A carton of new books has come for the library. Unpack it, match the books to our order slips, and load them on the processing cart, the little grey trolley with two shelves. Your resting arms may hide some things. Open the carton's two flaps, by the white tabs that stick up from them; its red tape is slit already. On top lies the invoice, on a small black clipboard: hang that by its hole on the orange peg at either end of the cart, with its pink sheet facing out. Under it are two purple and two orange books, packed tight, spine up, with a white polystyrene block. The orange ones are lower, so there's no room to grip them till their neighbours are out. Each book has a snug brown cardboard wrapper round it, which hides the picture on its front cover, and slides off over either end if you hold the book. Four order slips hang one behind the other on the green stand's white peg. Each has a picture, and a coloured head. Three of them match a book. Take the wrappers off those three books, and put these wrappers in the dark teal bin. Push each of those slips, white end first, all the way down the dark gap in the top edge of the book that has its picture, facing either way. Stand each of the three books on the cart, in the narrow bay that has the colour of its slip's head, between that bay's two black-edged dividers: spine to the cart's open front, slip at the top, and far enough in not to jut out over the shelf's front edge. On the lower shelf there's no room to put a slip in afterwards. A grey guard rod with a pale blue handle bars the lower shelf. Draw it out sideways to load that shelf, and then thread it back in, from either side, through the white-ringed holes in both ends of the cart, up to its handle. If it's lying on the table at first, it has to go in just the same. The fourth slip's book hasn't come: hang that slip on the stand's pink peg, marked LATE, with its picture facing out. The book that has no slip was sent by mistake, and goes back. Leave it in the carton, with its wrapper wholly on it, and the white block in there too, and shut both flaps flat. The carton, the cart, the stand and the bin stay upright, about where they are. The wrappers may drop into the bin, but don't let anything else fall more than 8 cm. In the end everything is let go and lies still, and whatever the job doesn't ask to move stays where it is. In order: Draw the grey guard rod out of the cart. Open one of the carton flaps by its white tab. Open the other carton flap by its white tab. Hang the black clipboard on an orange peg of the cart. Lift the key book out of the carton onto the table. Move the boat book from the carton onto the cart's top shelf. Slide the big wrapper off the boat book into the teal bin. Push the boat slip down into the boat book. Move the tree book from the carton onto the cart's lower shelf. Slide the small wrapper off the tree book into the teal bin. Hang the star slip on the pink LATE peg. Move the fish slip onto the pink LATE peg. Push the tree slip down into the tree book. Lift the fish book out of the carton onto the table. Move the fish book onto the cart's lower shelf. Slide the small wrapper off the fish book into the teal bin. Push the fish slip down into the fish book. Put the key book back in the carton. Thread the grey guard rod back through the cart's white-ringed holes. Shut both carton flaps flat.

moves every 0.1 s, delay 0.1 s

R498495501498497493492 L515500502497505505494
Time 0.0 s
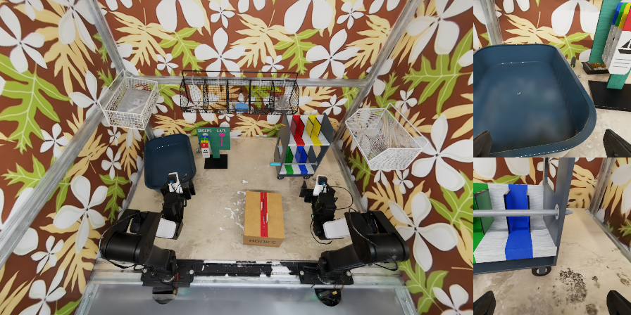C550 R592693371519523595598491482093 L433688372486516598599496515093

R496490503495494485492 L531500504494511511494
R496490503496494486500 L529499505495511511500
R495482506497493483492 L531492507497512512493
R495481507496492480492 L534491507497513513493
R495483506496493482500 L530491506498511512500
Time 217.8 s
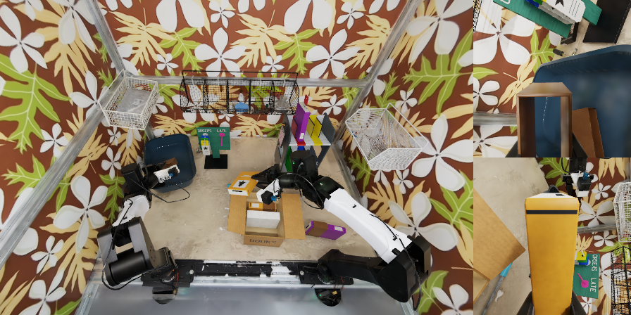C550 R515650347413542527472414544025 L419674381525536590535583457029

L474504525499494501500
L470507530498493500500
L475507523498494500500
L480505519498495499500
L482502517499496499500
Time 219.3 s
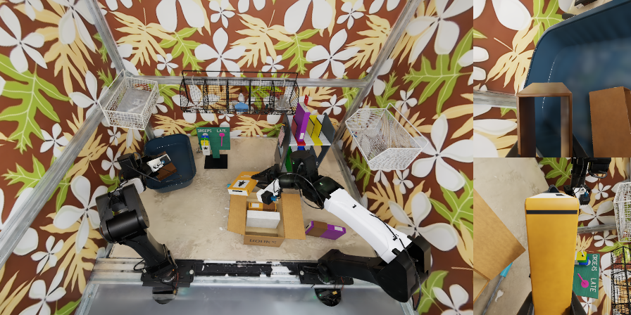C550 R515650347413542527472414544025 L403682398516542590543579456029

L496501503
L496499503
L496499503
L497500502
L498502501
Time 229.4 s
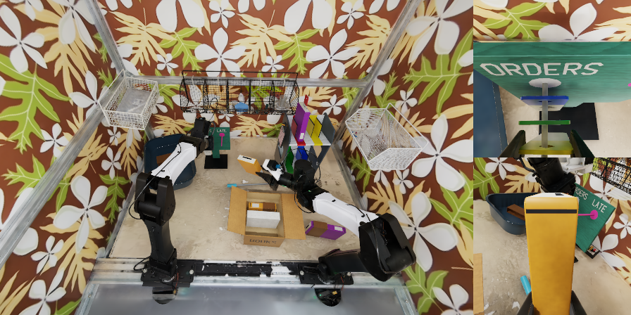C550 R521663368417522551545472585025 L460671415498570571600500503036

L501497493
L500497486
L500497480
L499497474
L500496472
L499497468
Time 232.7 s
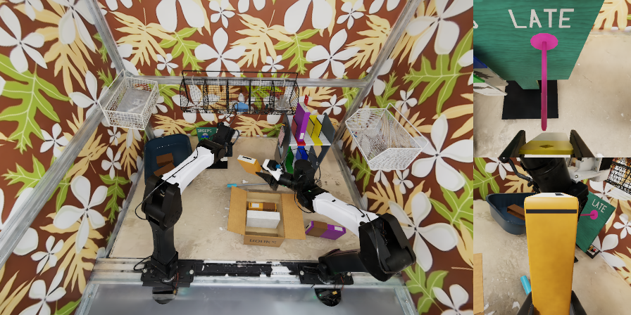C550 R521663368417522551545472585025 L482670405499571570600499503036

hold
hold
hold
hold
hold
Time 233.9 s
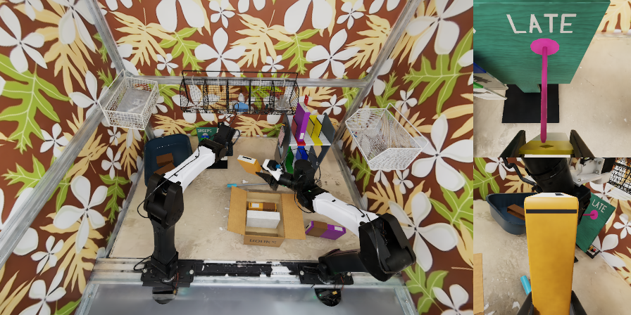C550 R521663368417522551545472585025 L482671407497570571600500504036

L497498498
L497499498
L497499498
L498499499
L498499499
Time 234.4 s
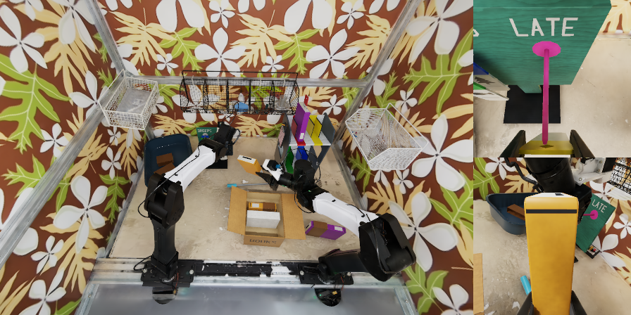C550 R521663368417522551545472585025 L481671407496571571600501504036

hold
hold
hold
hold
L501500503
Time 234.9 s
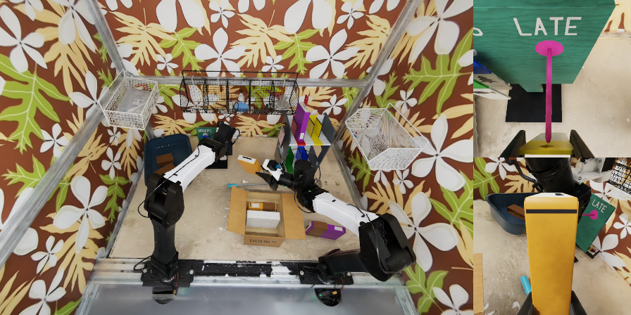C550 R521663368417522551545472585025 L481670407496571570600502505036

L501500506
L501500510
L500501513
L500501516
L500501515
L500501513
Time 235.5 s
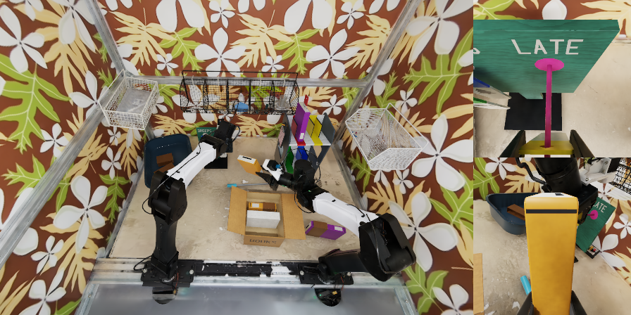C550 R521663368417522551545472585025 L481670411495571571600502506036

L501501510
L502501509
L502501509
L502501509
L502502509
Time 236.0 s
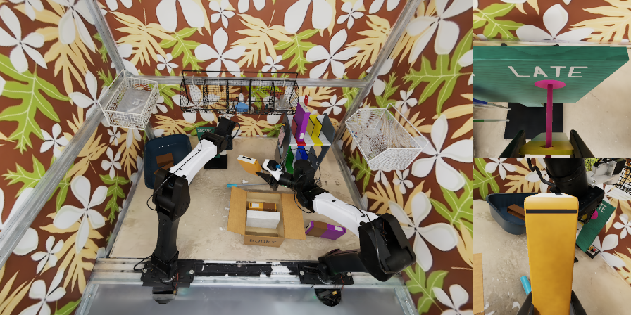C550 R521663368417522551545472585025 L480670416494571571600502506036

L502502507
L502502503
L502502501
L503501500
L503501500
L503501500
L503501500
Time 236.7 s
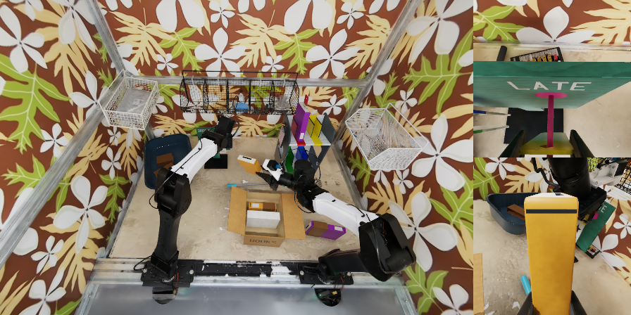C550 R521663368417522551545472585025 L480671417494571571600502506036

L503501500
L503501500
hold
hold
hold
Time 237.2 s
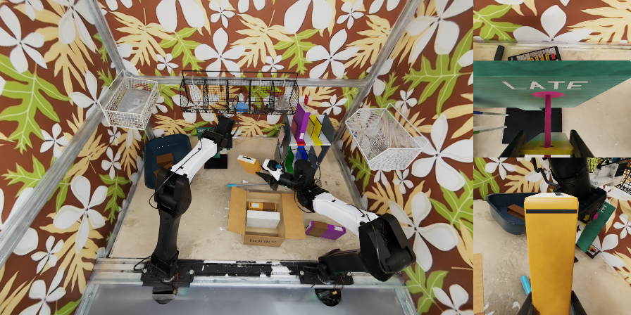C550 R521663368417522551545472585025 L481671417495571570600502505036

hold
L500500501500500500520
L500500501500500500520
L500500500500500500513
hold
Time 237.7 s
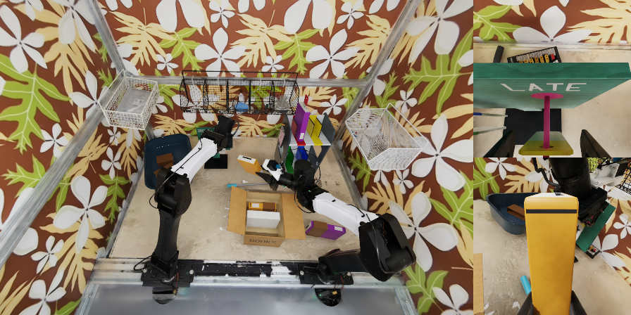C550 R521663368417522551545472585025 L481671418496571570600501505054

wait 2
L500494490
L499486481499500501500
L501473468
L501458457500500500500
L487456464502500498500
L470464475504500497500
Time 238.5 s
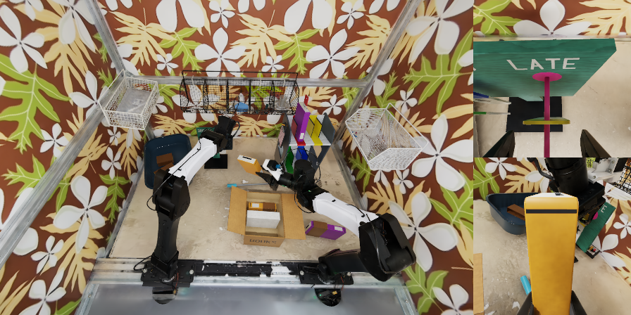C550 R521663368417522551545472585025 L481667412496573569600502503054

L458481486503500498500
L466493494
L476496498
L485495497503502498500
L486493495504502498500
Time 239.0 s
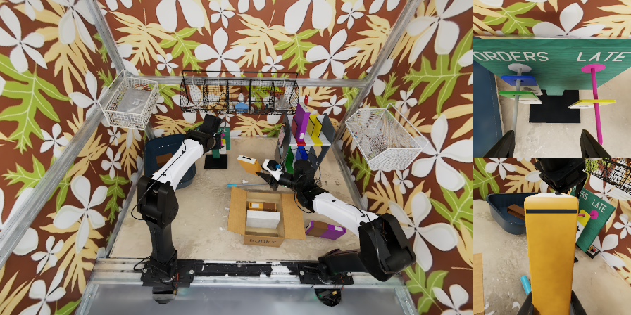C550 R521663368417522551545472585025 L469664408496573568600502505054

L484489496505501498500
L485486497506501498500
L489485497506501498500
L491486497505501498500
L492487497505501498500
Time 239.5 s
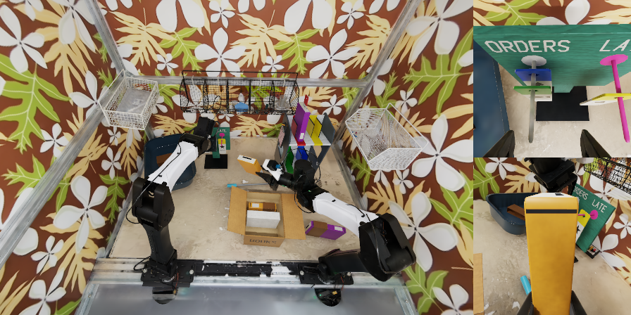C550 R521663368417522551545472585025 L464666407497573568600501504054

L491488497504501498500
L490489496504501498500
L493487496504501498500
L496486496505501498500
L499485496505501498500
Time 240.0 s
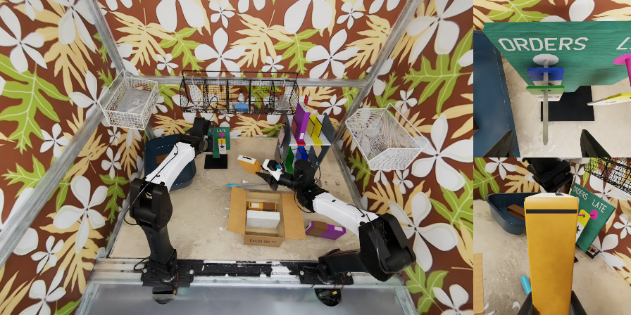C550 R521663368417522551545472585025 L460667407497573568600501503054

L499485496505500499500
L499485496504500499500
L499486496504500499500
L499487497504500499500
L499492498
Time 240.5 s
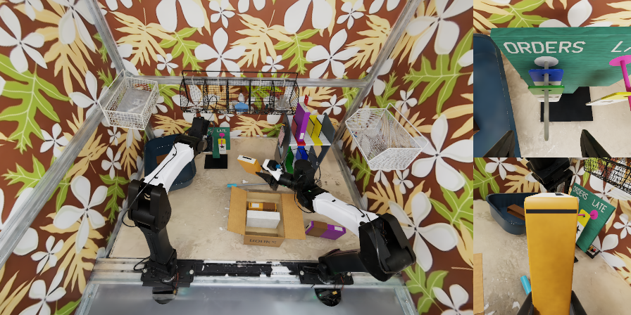C550 R521663368417522551545472585025 L460664406498572570600500503054

hold
L500503501
L500504501
L500503501
L500503501
L500503501
L500503501
L500503501
L500503501
L500503501
L500506510
L499510519
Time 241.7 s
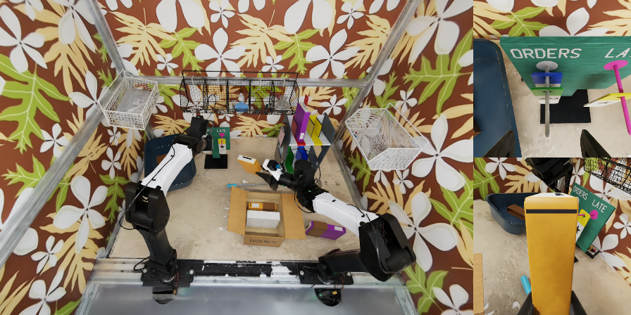C550 R521663368417522551545472585025 L460662406499570571600499503054

L499513525
L499510526
L501502519
L502498516503501499500
L502498514503501499500
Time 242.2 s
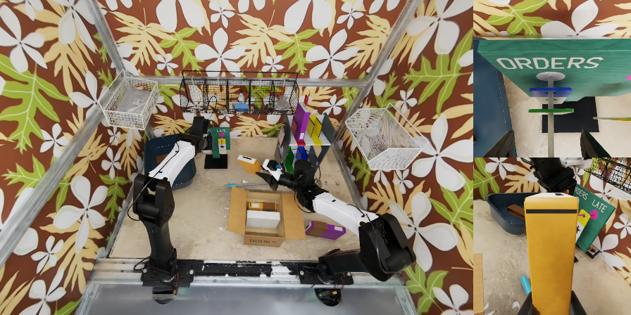C550 R521663368417522551545472585025 L459669413497572569600500503054

L502500514503501499500
L501501511
L501501510
L502500510
L502502511
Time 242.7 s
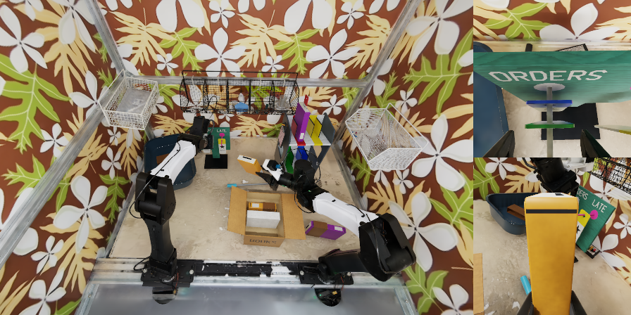C550 R521663368417522551545472585025 L459670415498571570600500503054

L501504512
L501502510
L501497509
L502494507
L502494506
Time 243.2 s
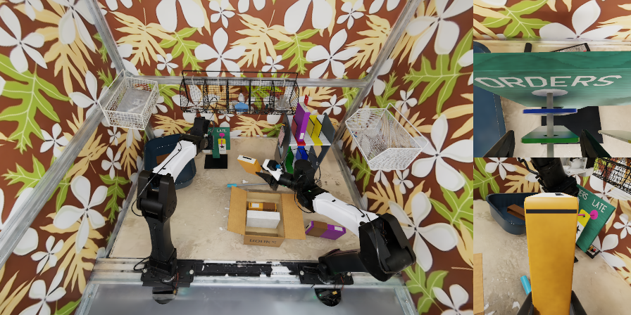C550 R521663368417522551545472585025 L459673417498571570600500503054

L502495506
L502496505
L501497504
L501498503
hold
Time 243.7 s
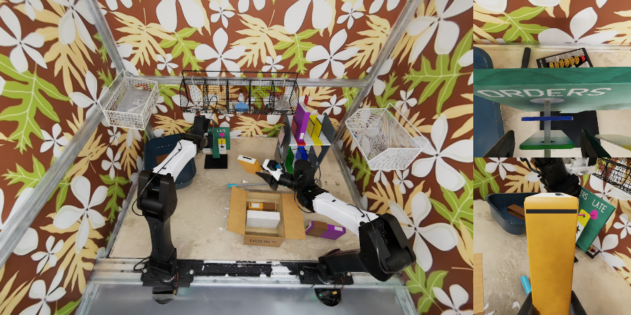C550 R521663368417522551545472585025 L460671418499570571600499502054

hold
hold
L499501499499499500495
L500501499499500500495
L500501499499500500492
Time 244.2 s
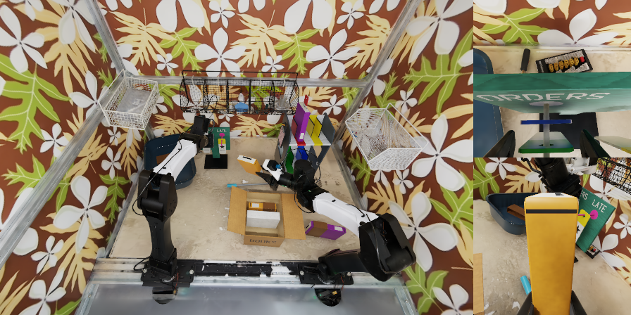C550 R521663368417522551545472585025 L460671419499570571600499502052

L499501498499500500492
L499502498499499500492
L499502498499499500492
L500502498499500500492
L500501498499500500492
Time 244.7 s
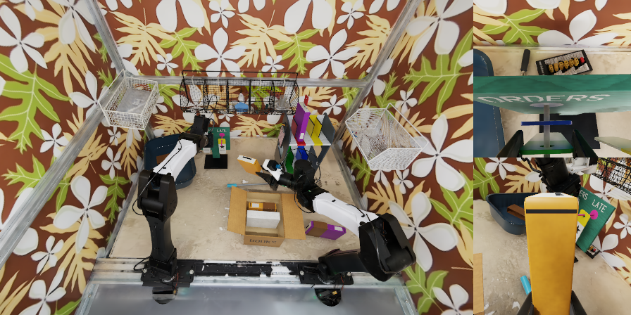C550 R521663368417522551545472585025 L460671419499570572600499502040

L500501499499500500492
L500501499499500500492
L500501499499500500495
L500501499500500500495
L500500497500499500506
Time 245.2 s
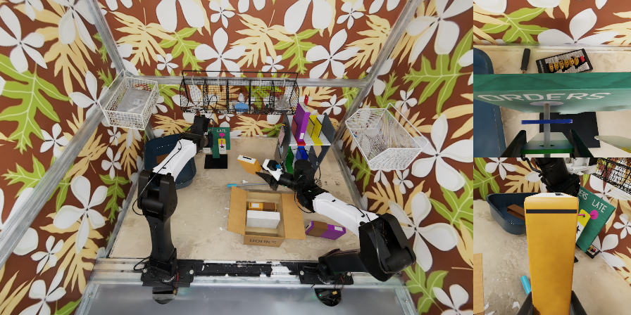C550 R521663368417522551545472585025 L460671419499570571600499502035

L500498494
L500498486
L500499479
L500499472
L499499468
L499499469
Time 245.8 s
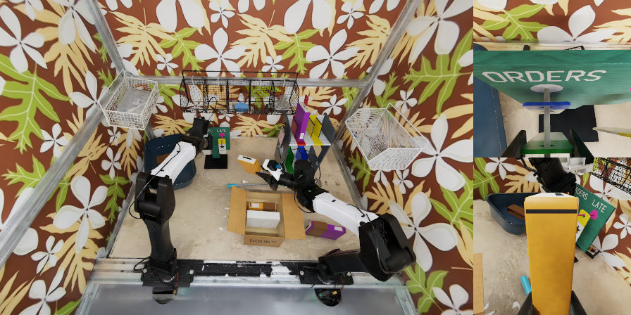C550 R521663368417522551545472585025 L460671415500570571600498502035

L499500469
L498500465
L497500460500497502500
L511500469499497502500
L526496482
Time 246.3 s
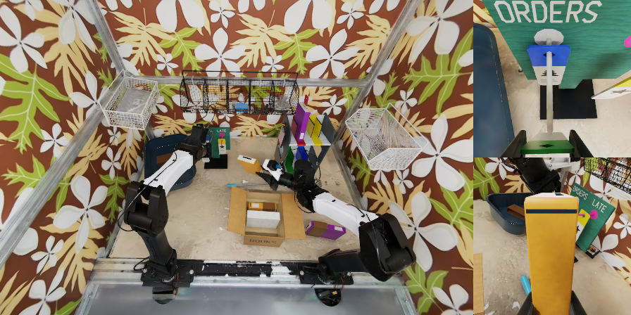C550 R521663368417522551545472585025 L459672404499571570600499502035

L539491494503498500500
L539490499503498500500
L527492502503497500500
L519496503502496501500
L515497503501497501500
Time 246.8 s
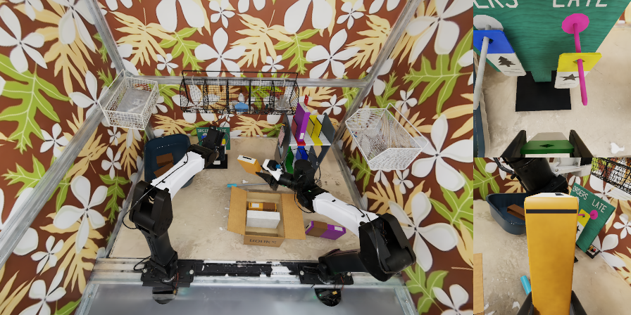C550 R521663368417522551545472585025 L474671400500572570600499501035

L515496505502497501500
L515496504
L512496502
L507496504
L503496506
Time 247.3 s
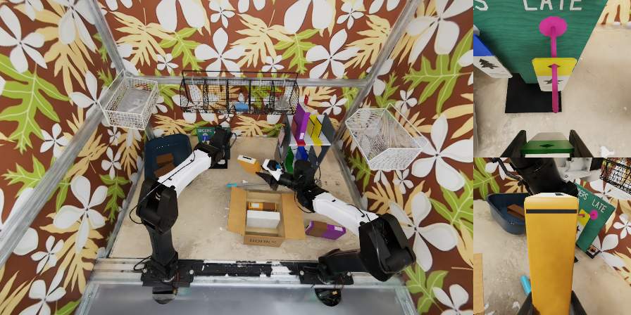C550 R521663368417522551545472585025 L480672401500572570600499502035

L501496508
L501497509
L501496509
L501496506
L500496503
